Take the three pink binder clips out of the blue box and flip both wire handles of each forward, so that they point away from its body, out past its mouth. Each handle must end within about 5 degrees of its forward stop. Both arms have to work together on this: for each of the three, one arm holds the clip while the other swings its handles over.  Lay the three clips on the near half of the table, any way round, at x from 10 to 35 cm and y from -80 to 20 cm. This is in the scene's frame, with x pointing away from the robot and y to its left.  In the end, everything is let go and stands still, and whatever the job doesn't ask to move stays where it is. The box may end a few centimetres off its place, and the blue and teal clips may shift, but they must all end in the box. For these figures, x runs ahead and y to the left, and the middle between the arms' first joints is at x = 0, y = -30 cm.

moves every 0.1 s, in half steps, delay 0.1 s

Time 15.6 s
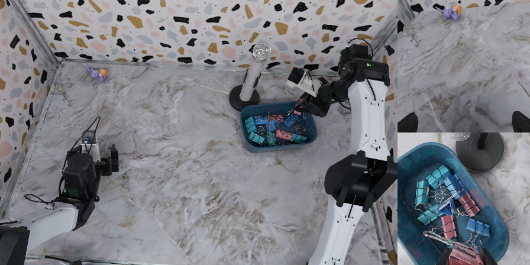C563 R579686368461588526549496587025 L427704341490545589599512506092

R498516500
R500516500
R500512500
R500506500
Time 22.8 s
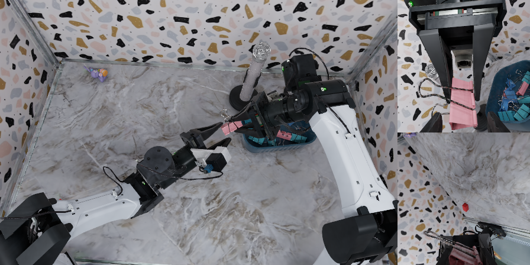C563 R524658335426567509549563440025 L520658331580494559547568444044

L500498500500500500488
L500498500500500500488
L500496500500500500488
L500496500500500500488
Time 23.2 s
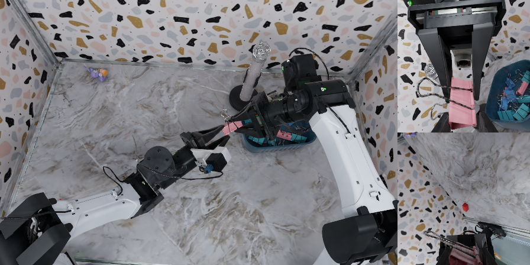C563 R524658335426567509549563440025 L520658331580494559547568444028

L500496498500500500488
L500498498500502500488
L500498498500502500494
R500498500 L500498498500502500494
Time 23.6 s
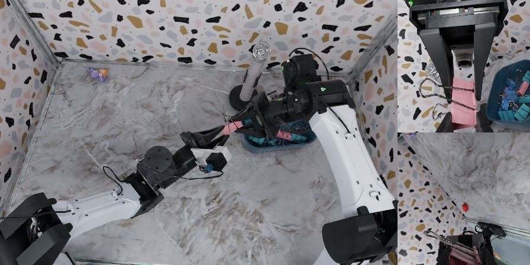C563 R524658335426567509549563440025 L520658331580494560547568444023

R502498494498498500516 L500498498500502500494
R503500488496496500516 L500498498500502500504
R511492477500488500511 L505494490502508498500
R520482471504482502500 L509484483506512496500
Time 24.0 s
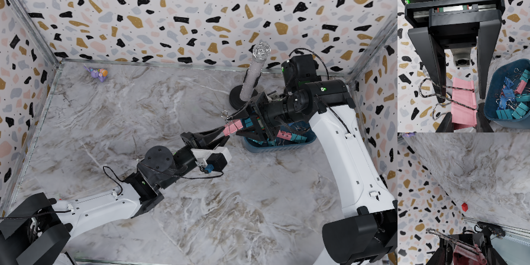C563 R524658334426567508550563441039 L521659331581495559545568443024

R535452490534470502500 L512478475510526493500
R545424509561460506500 L516472469513538491500
R529432510585444506500 L506470474519548491500
R506454502597430506500 L500484474522558495500
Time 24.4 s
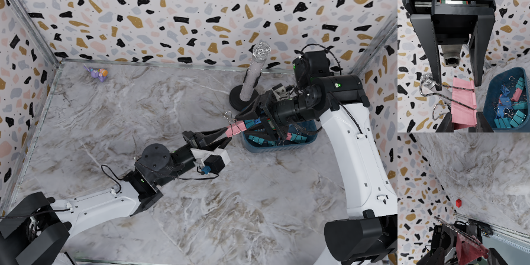C563 R529652333425566510557571460040 L522655329587491549541569441024

R483474487600420501500 L492502470522564499500
R475472480608418503500 L484504471524564500500
R473460484616420502500 L472506464528564500500
R471452488621424504500 L463508460530564502500
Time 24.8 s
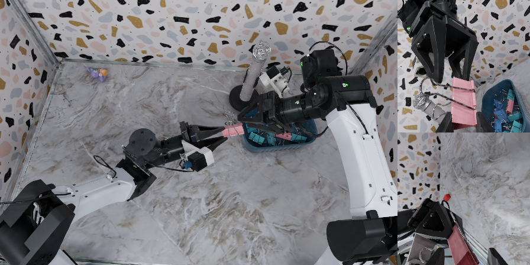C563 R529650333422561511562577515040 L519655328596487523525574438024

R463460486607434505494 L454518475526554504500
R452478477590442504494 L451526491520542507500
R456490477562458504488 L464524494514528505500
R465490482542470505488 L478522495508518503500
